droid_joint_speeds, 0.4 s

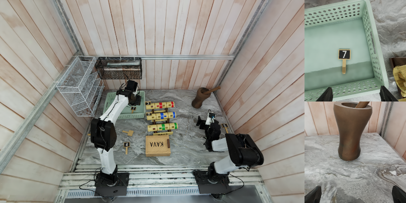R joints -3 89 13 64 7 0, 366 -346 109, 96 -18 -23, -18 -98 1, 93. L joints -16 111 103 -51 -5 -7, 476 182 188, 52 -6 -85, -14 -99 -2, 62. Camera -118 62 904, 63 -1 -77, -2 -100 0

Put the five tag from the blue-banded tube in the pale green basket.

[0.00, 0.00, 0.00, 0.00, 0.00, 0.00, 0.00, -0.42, -0.44, -0.65, 0.40, -0.45, -0.35, 0.34]
